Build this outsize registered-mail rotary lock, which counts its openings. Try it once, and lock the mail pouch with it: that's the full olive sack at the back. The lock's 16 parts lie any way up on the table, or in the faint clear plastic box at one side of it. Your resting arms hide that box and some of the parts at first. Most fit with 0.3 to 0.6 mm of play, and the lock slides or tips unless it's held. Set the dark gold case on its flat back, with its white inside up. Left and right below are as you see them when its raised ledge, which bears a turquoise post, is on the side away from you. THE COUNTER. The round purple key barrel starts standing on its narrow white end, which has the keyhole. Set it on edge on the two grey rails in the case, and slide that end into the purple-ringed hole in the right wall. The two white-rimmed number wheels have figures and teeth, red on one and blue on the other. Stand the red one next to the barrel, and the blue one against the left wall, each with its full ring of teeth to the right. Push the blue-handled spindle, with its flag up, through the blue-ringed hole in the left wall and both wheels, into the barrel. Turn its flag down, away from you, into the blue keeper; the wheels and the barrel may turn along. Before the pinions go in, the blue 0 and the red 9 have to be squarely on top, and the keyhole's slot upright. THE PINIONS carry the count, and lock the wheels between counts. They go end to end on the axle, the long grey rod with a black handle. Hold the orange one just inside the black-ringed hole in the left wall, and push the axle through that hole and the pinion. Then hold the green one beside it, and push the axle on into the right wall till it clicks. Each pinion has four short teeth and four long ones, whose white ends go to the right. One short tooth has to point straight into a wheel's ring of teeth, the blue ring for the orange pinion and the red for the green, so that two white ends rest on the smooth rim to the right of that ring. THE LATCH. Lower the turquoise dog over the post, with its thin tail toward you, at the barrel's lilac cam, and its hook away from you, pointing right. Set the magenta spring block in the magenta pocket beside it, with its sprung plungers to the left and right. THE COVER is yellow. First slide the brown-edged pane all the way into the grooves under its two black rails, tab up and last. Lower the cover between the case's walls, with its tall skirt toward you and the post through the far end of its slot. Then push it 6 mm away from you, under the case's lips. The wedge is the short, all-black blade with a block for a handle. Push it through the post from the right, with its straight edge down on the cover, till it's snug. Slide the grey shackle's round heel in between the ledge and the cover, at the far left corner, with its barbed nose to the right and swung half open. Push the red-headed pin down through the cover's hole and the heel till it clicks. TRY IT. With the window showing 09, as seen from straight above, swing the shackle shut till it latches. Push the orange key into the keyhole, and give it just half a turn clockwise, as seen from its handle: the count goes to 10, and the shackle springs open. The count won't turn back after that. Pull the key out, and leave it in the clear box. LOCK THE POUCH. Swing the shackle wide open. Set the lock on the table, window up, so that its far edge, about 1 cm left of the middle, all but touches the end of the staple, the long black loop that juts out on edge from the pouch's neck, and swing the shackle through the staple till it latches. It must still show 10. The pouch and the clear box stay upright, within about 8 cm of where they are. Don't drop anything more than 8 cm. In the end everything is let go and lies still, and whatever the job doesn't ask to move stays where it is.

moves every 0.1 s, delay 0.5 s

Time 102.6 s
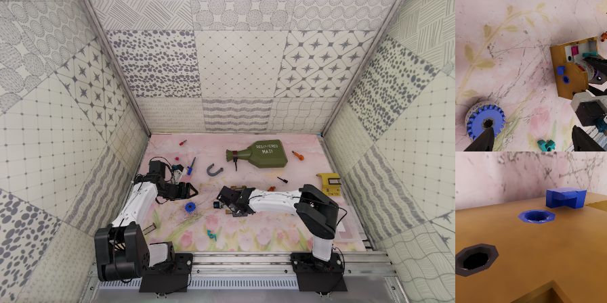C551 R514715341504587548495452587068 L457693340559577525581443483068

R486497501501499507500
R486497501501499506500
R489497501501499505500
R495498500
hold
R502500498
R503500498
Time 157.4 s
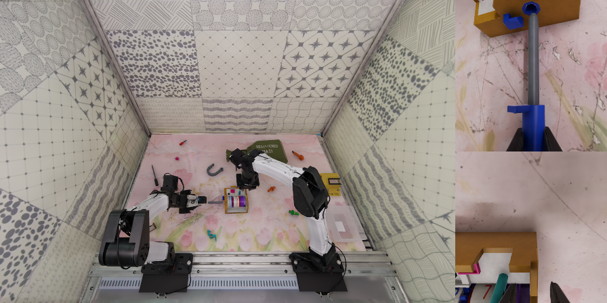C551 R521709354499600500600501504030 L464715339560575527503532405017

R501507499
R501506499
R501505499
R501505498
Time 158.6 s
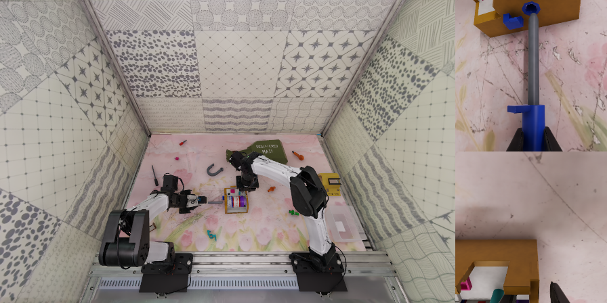C551 R521713354500600500600500504030 L464715339560575527503532405017

R500499500500501500471
R500499500500501500490
R500499500500501500495
R500499500500500500494
R500499500500500500494
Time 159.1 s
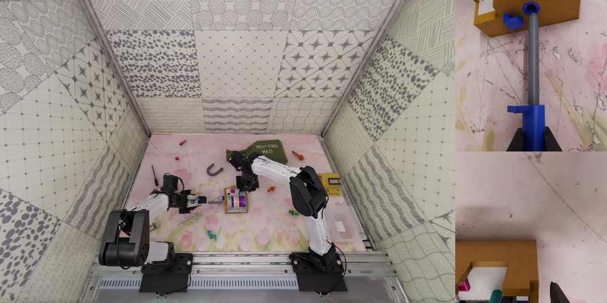C551 R521713354500600500600500504011 L464715339560575527503532405017

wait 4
R498504498499500500494 L502499501
R496508495498499500494 L504499502498498501490
R495512494497499500494 L507499502
R495516493496499500494 L509499502
R495520493496499500494 L510498504
R494524492495499500494 L510497505
R494524492495499500494 L514496506
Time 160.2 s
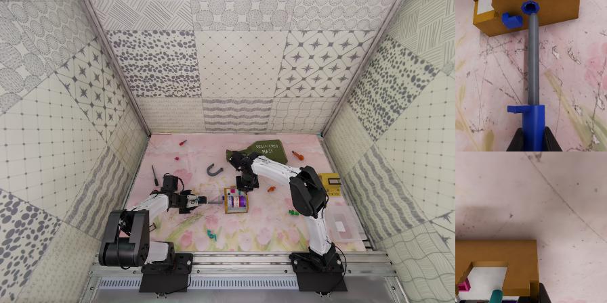C551 R521713354500600500600500504007 L464715339559576527503532405017

R495523492495499500494 L519496506502500497490
R496523491495499500494 L524495506503501496490
R495523491495499500494 L529494505503502494490
R495524491495500500494 L533492505503503492490
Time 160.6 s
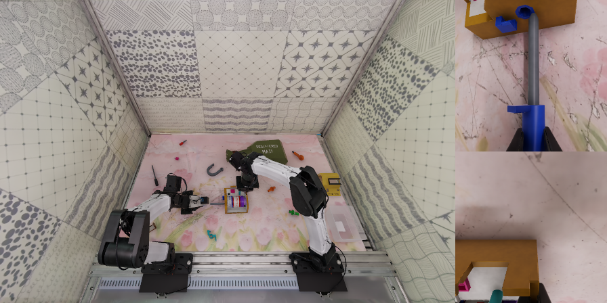C551 R521713354500600500600500504007 L466716338557578525503529404017

R494523490495500500494 L537490505503504491490
R493523490495500500494 L540488505503505489490
R492523489495501500494 L544487505504506488490
R491523489495501500494 L548485506504508486490
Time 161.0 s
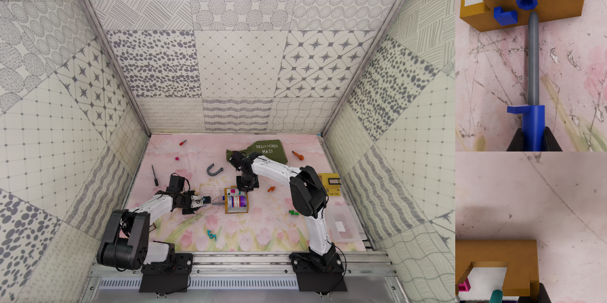C551 R521713354500600500600500505007 L467718339551582527505528404017

R490523488495502500494 L552483506505509484490
R489523488495502500494 L555482506505510482490
R487523487495503501494 L558479506506511481490
R485523487495503502494 L561478506506512479490
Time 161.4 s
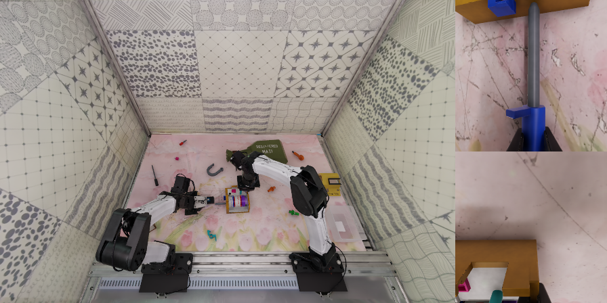C551 R523713354500600500600500507007 L468719339545585528507528404017

R500500500500500500494 L500500500500500500490
L500500500500500500490
R497501499 L496500499
R496501499 L498500498
